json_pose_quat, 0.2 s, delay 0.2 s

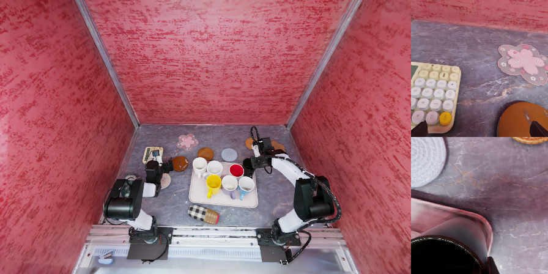R 358 -243 92, 40 8 -91, 17 -99 -1, 7. L 382 301 85, 93 0 -37, 3 -100 9, 95. Camera -149 37 928, 64 1 -76, 1 -100 0
{"right": {"position": [0.358, -0.243, 0.092], "rotation": [0.023, -0.974, -0.083, -0.208], "gripper": 0.007}, "left": {"position": [0.382, 0.301, 0.085], "rotation": [0.028, 0.826, 0.039, 0.562], "gripper": 0.095}}

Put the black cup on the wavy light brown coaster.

{"right": {"position": [0.359, -0.246, 0.136], "rotation": [0.018, -0.975, -0.082, -0.206], "gripper": 0.000}}
